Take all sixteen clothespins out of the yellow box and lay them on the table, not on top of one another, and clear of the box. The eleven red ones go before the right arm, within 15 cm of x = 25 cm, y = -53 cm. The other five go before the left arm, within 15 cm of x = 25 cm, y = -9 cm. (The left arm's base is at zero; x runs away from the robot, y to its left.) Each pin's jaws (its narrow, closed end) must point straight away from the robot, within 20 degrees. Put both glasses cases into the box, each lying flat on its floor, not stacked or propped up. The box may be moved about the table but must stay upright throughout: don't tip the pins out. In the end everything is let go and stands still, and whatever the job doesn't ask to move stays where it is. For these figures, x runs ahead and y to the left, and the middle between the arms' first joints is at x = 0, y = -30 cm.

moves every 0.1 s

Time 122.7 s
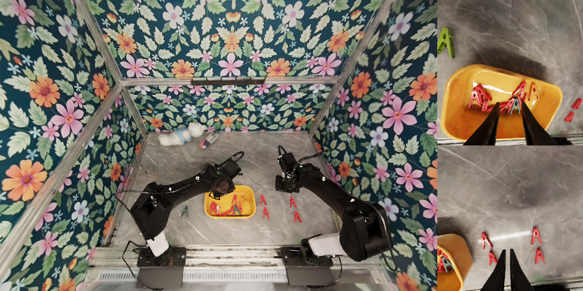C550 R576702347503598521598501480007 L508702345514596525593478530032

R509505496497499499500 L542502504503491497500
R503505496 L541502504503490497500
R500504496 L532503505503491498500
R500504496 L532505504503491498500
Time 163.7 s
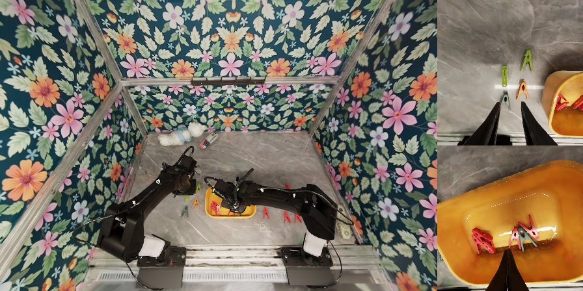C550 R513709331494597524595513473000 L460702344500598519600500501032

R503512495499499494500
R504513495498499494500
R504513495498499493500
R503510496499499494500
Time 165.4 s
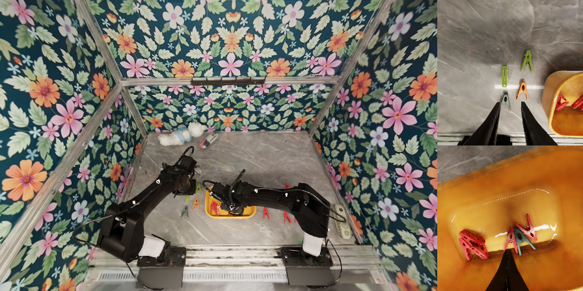C550 R514714330500598522596506473000 L460702344500598519600500501032

hold
hold
R500505502 L493500500
R501511502500500499500 L485500500
R501518503499499497500 L479500499
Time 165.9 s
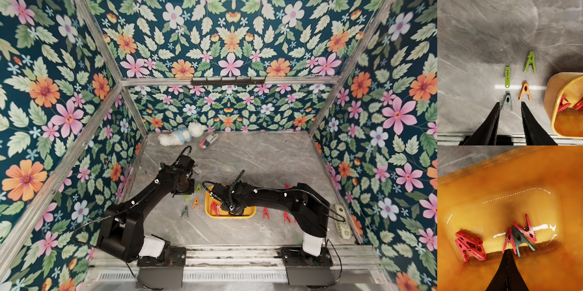C550 R514716329502598521596504473000 L457702344499598520600500502032

R500522503499499496500 L478501498
R498519504499499497500 L487501497500503499500
R497514504499500498500 L495501498500504499500
R496506505 L501501498500504499500
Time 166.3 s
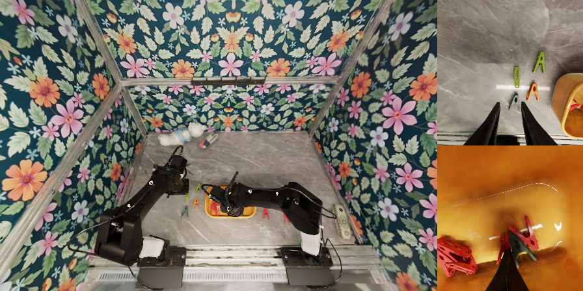C550 R515721329506598519597499474000 L452701344499598520600501503032

R495506504 L502501499
R492506507 L501501499
R488505511
R484505515
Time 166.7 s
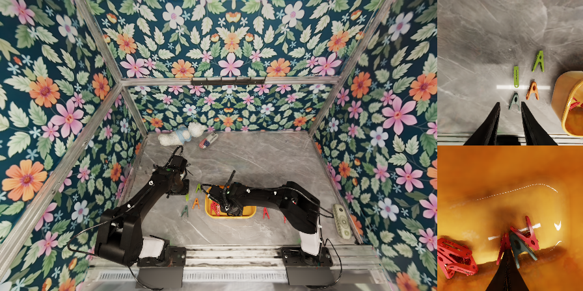C550 R515721329509598518597496474000 L452702344500598520600500500032

R481506518
R485506515
R486506514
R487506512
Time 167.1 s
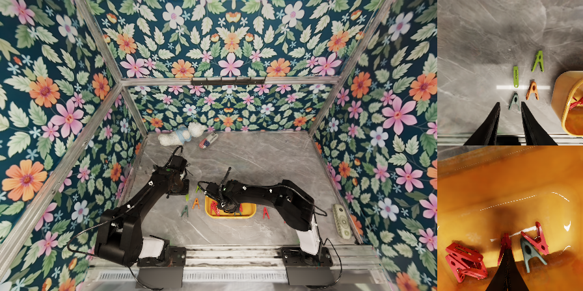C550 R511721333509598519597496474000 L452702344500598520600500500032

R486506514
R488506512
R489506511
R489506511
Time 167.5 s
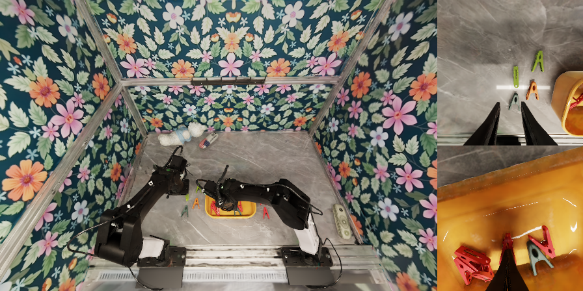C550 R509721335508598519597497474000 L452702344500598520600500500032

R488506512
R489506511
R491506508
R493506506
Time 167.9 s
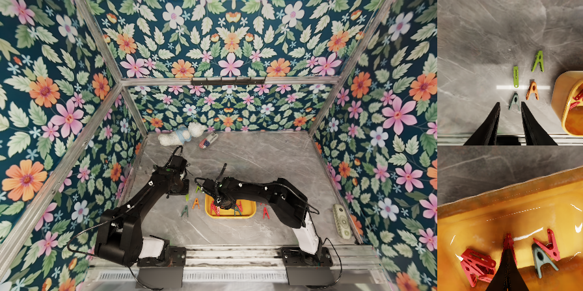C550 R507721337508598519597497474000 L452702344500598520600500500032

R494506505
R494506505
R494506505
R494506505
R495506504
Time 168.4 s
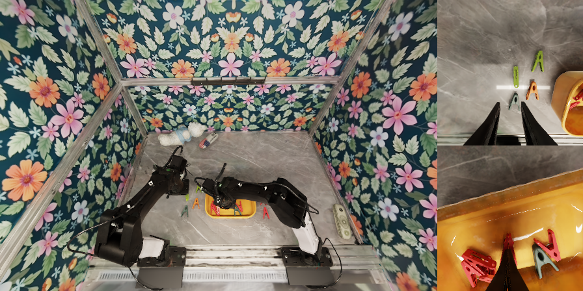C550 R507721337508598519597497474000 L452702344500598520600500500032

R495506504
R495506504
R495506504
R497499502501500505500
R499492500502500507500
R502486502503500509500
R503479504504501511500
R502480504503501509532
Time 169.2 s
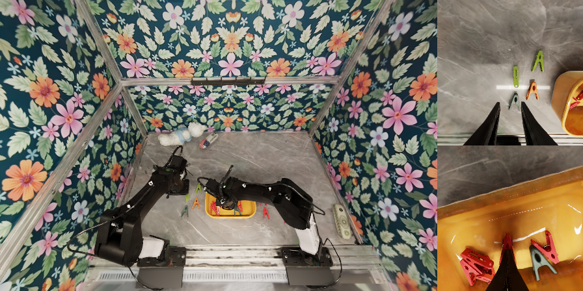C550 R509721337504598521596502474005 L452702344500598520600500500032

R498481504502501508532
R493483504502500507521
R494486502501500505500
R495486502501500505500
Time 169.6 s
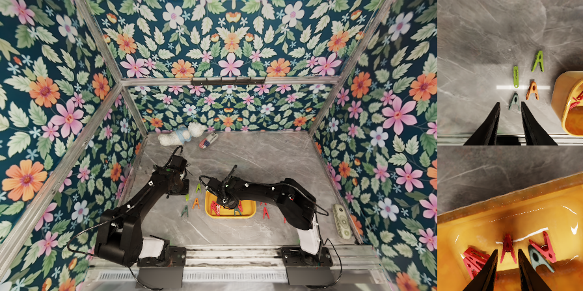C550 R509720337502597522596504473032 L452702344500598520600500500032

R496486502501500505500
R496487502501500504500
R497490502501500503500
R498496500
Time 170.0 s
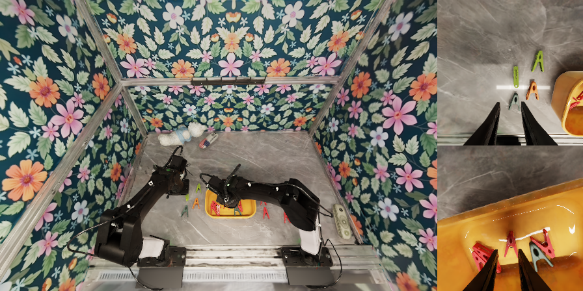C550 R508716338498597523596508473032 L452702344500598520600500500032

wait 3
R501505502500499498500
R502510505499498496500
R502517505498497495500
R502524505497498493500
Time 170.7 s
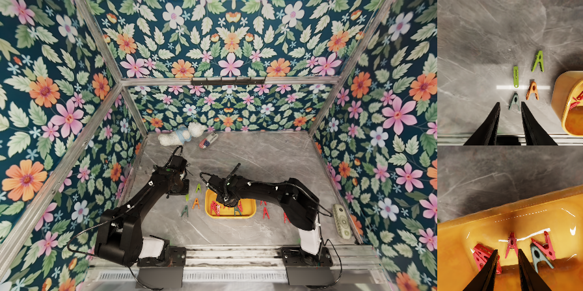C550 R508717339498597523596507475032 L452702344500598520600500500032

R503528502496499492500
R503526500497499493500
R504518499498499495500
R503511500499500496500
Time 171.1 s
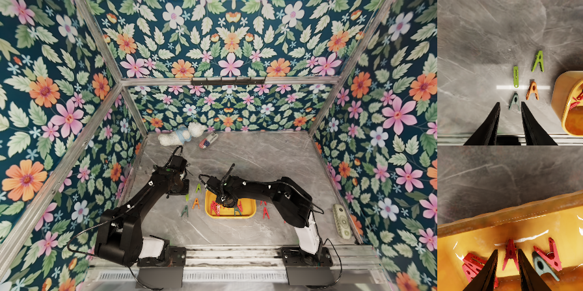C550 R508722339502598521597503476032 L452702344500598520600500500032

R503510500499500497500
R503510500499500497500
R503510500499500497477
R503510500499500497477
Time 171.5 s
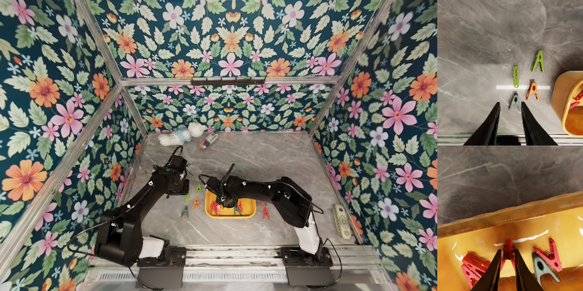C550 R508722339502598520597503476020 L452702344500598520600500500032

R502509500499500497489
R502508500499500497492
R502502500500500499492
R502495500502500501492
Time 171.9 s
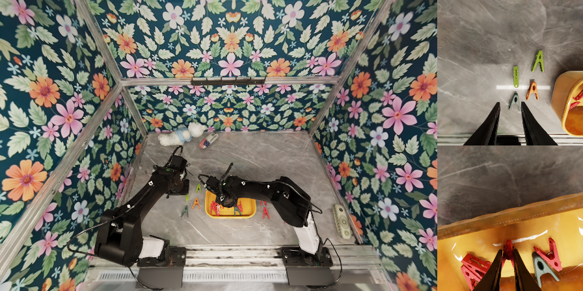C550 R508722339504598520597501476018 L452702344500598520600500500032

R502481500504500505490
R502466500506500508490
R502451501508500511490
R498439503510500514490
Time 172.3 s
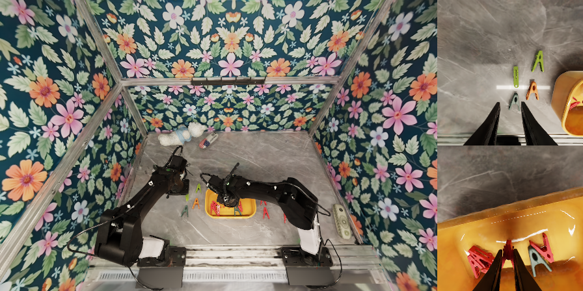C550 R509715339498597523597508476018 L452702344500598520600500500032

R498446502509500513490
R501460501506500510490
R503479499504500505490
R503489499502500503490
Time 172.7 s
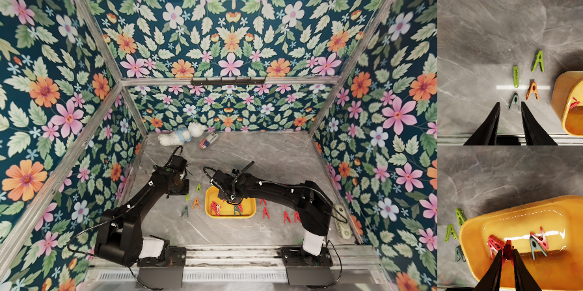C550 R508705340490595528596517476018 L452702344500598520600500500032

R502491499
R501490499
R501490499
R501490499
R501490500
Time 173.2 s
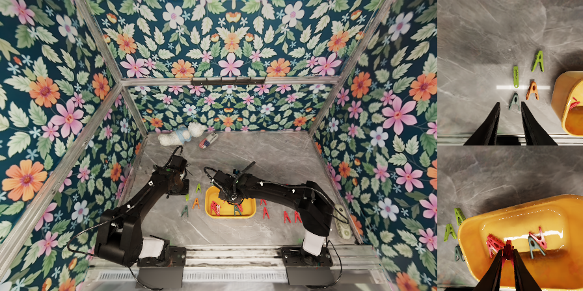C550 R509704339489595529596518476018 L452702344500598520600500500032

R500492500
R500496500
hold
hold
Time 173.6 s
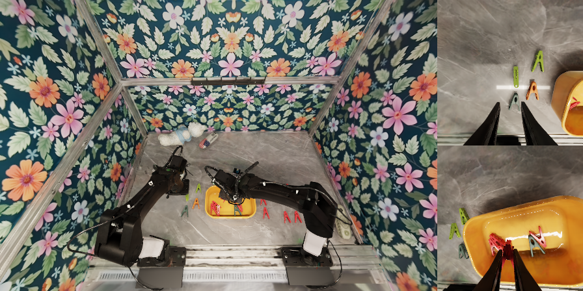C550 R509703339488595530595520477018 L452702344500598520600500500032

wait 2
R504494501 L507500497499505501500
R509488501500499499490 L513500494499510501500
R523487502501498498490 L523499489498517502500
R536488502501497497490 L531499486497523502500
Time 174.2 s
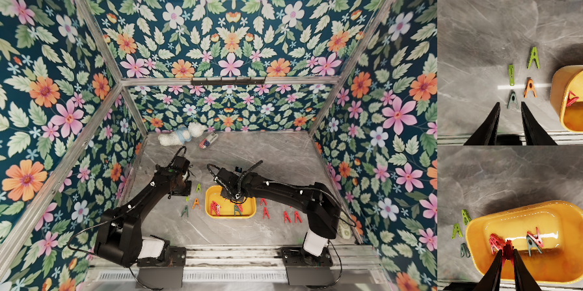C550 R512700340487594531595520478018 L456702342501598519600501491032

R545495501501496495490 L532498484497525503500
R546501501500495495490 L531497485497525503500
R533503500500495496490 L523497490498519503500
R532504500500495496490 L523496492499519502500
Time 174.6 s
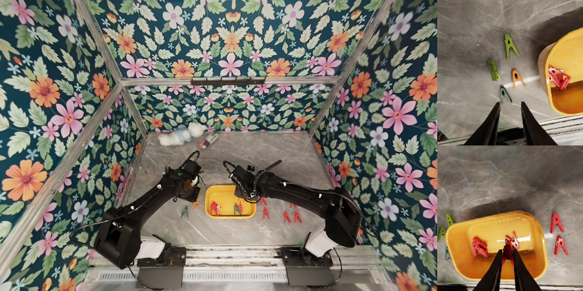C550 R527699341491595531597516479018 L465702336503599515595502468032

R532504500501494497490 L524496494499519502500
R531503500501494497490 L524496494499518502500
R534502502501494498490 L525496494499519503500
R533501504501493498490 L525497493499519503500
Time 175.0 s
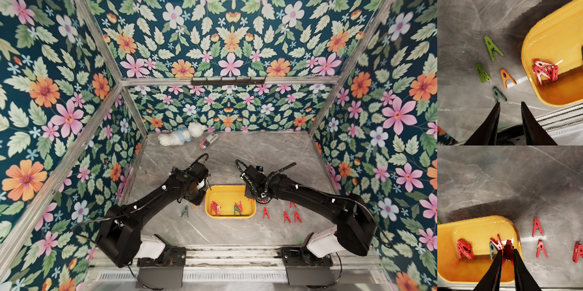C550 R539700341494594532598512483018 L472701333504599514587503451032

R534503503501493498490 L525497493499519503500
R535504502501493498490 L526497493499520504500
R535505502501492498490 L527496492499521504500
R528505502501492498490 L524496494500518504500
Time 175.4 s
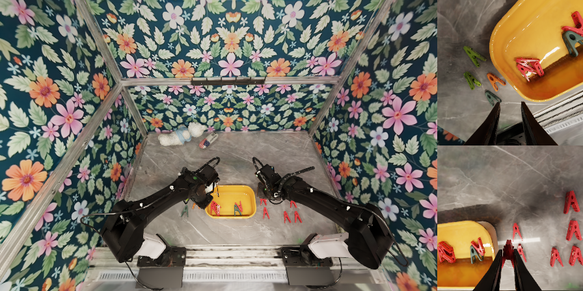C550 R553702342496594533599509486018 L480701330504599511575504434032

R527509502501492498490 L524497493500519504500
R527513503501491499490 L526497492500521505500
R522513502501493499490 L523498494501518504500
R523513504502493499490 L525497492501520504500
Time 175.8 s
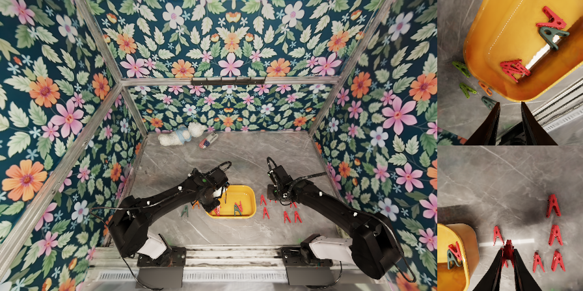C550 R565706342498594533599506489018 L487701326503599510561506421032

R524513506503491500490 L527497491501522505500
R517510505502493501490 L523497494501518504500
R519510506502493500490 L525498493501520504500
R518510507503491500490 L526498491502521505500
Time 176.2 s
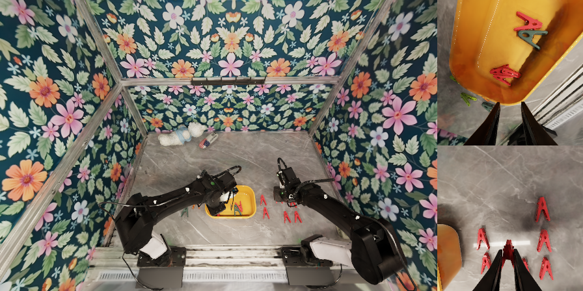C550 R573710342499594534600504493018 L494700323503600509545507411032

R523518505500492500490 L533498488502526505500
R524522505497492499490 L536498486502528505500
R511525506493492499490 L534499487502528506500
R501528505489493500490 L534500488503528506500
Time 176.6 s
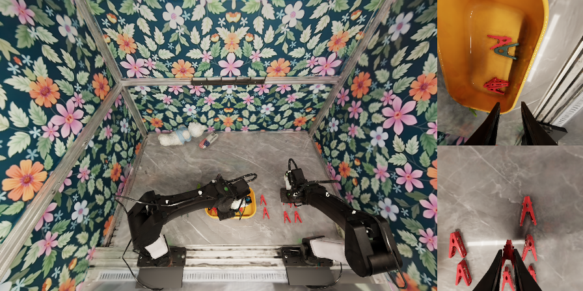C550 R583717342501596529600500496018 L505700318502599510519510402032

R495526503489495500490 L528505490503523505500
R493519505491497501490 L521510493502519504500
R492508509497498502490 L512509497502511503500
R494504508499498503490 L509505501502507502500
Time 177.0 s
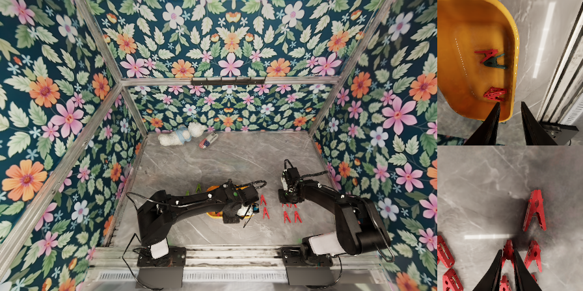C550 R582722342502598521600498499018 L510702315500599510502510401032

R495504503499499503514 L508502502502504501500
R494504503499499503514 L507501502502503500500
R494504502498499502511 L508501501502503500500
R494504501498499502500 L507501501
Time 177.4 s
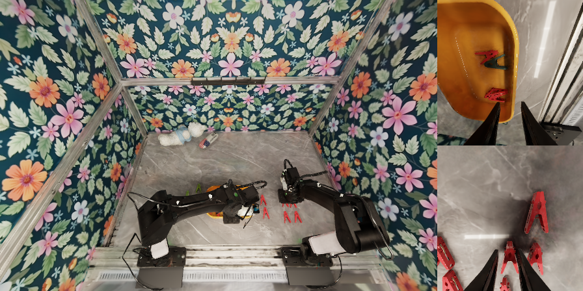C550 R582723342501598520600499499031 L510702315500599511500511401032

R496495502502500503500 L507501501
R497485504507500503500 L505500501
R499473504510500503500 L502500501
R501466502511500502500
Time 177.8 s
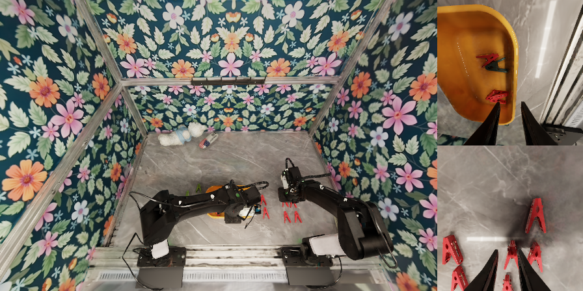C550 R581718344499596527600502500031 L512703316500599513499513401032

R504469497504500501500
R506475493497500500500
R506484494494500499500
R505485495494499499500
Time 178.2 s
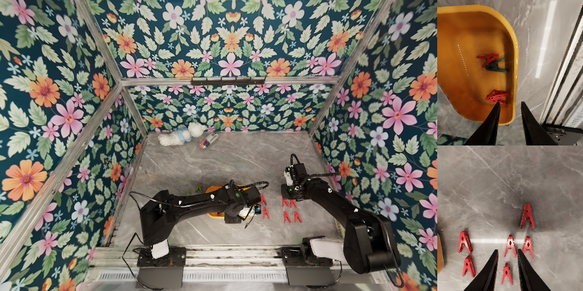C550 R582711345498595530600502500031 L512703316500599513499513401032

R505487493493499499500
R505487493493500499500
R504489494494500499500
R504492493494500499500
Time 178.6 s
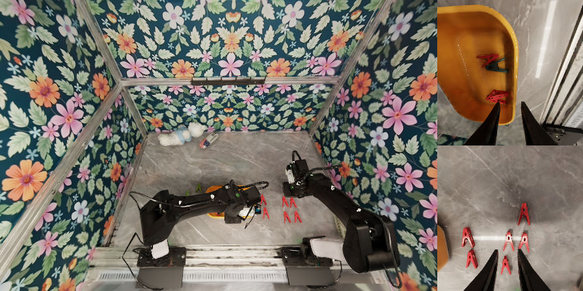C550 R583707345499597525600501500031 L512703316500599513499513401032

R504493494494500499500
R504492495495500499500
R504491496495500500500
R503492496496500500500
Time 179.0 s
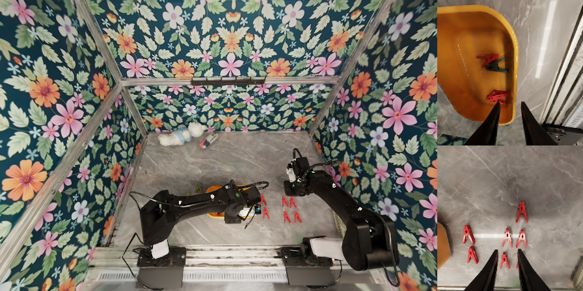C550 R584704344499597523600501500031 L512703316500599513499513401032

R502495496496500500500
R501498496
R501499496
R501498498
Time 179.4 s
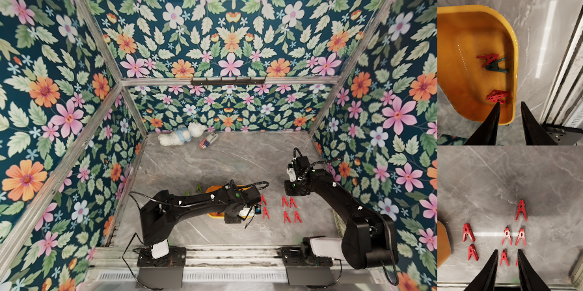C550 R584704344499598520600501500031 L512703316500599513499513401032

R501497498
R501498499
hold
hold
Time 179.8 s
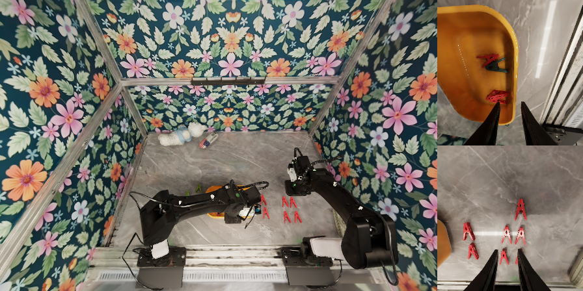C550 R585703343499598519600501500031 L512703316500599513499513401032

hold
hold
hold
L500506498
L499513497
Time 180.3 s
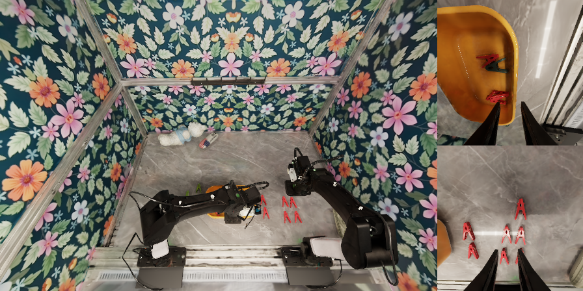C550 R585703343499598519600501500031 L512703316500599513498513401032

L499524497
L499531498499499500500
L502529500
L504526502
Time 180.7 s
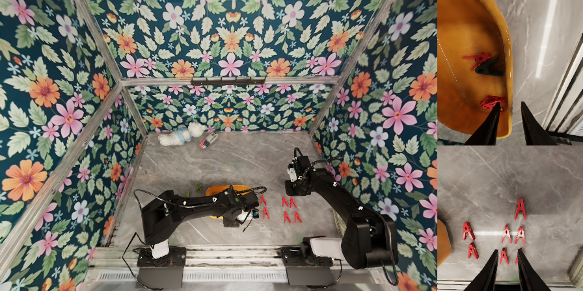C550 R585703343499598519600501500031 L510711315499599512498512401032

L505516503
L504509502
L502505502500498500468
L500505501500498500468
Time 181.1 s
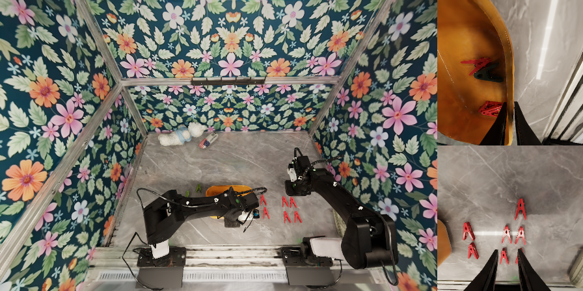C550 R585703343499598519600501500031 L512713315501599513498513401009

L498505500500498501488
L498505500499499501494
L498501500499499501494
L498496500499499501494
L494493500499506501494
L490490501499512501494
L486490501499520501494
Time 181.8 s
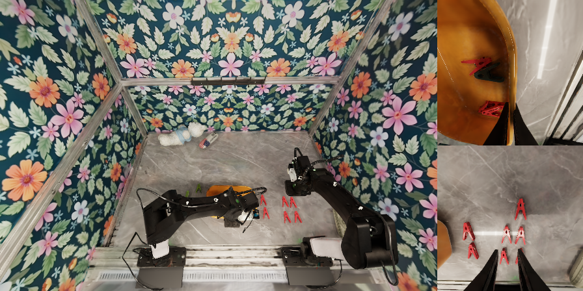C550 R585703343499598519600501500031 L511713315501599513493513401007

L482490501499525501494
L481491503500527500494
L483491504500529500494
L486492506500529499494
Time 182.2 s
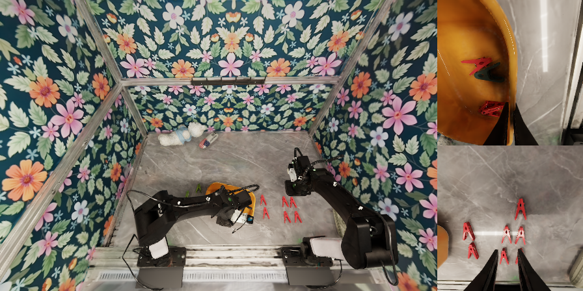C550 R585703343499598519600501500031 L506712316502599512474512404007

L488492506500530499494
L489492507500530498494
L489493507500531498494
L490493508500531498494
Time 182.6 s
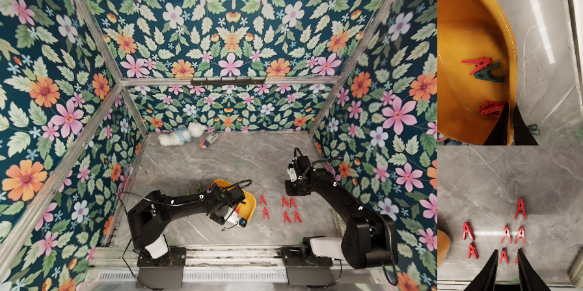C550 R585703343499598519600501500031 L501712319504599510448511415007

L491493509500532498494
L492493509500532498494
L492493509500532498494
L492495509500531498494
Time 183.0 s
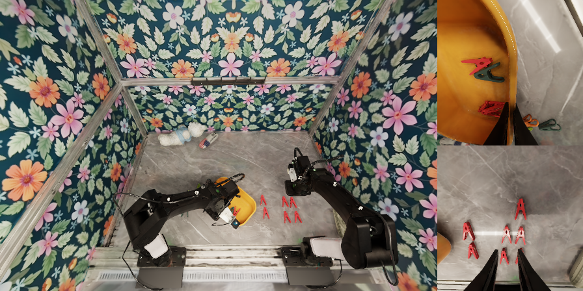C550 R585703343499598519600501500031 L498712322507599508430511430007

L493497509500530498494
L495501506500524498494
L497505502500517498494
L498504499499511499494
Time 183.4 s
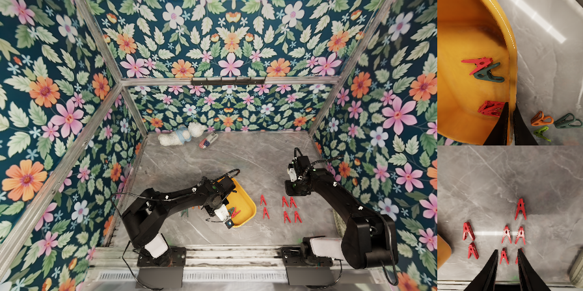C550 R585703343499598519600501500031 L497713326510599507417513446007

L497504497499507500494
L497504496499505501520
L496504496498504501520
L495503496498503501515
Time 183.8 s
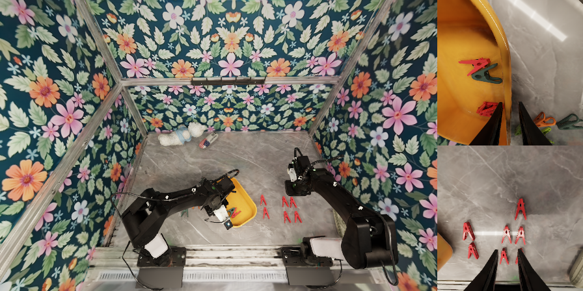C550 R585703343499598519600501500031 L497714325511599507414513450025

L498500498
R495500499501495499487 L499491498
R489500497501490498487 L499484498
R482500494501482498492 L499470499
